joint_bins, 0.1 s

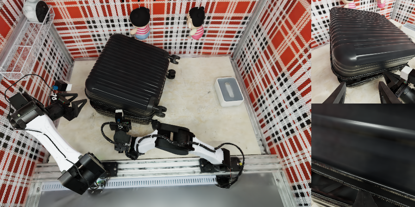R joints 80 142 85 65 77 -5, 258 180 136, 100 4 2, 4 -100 -7, 0. L joints 46 61 71 -82 64 69, 226 317 318, 74 -52 -43, -58 -81 0, 47. Camera -166 17 930, 50 -1 -86, -4 -100 -1

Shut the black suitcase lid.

128 129 127 127 128 127 0 128 128 128 128 128 128 136
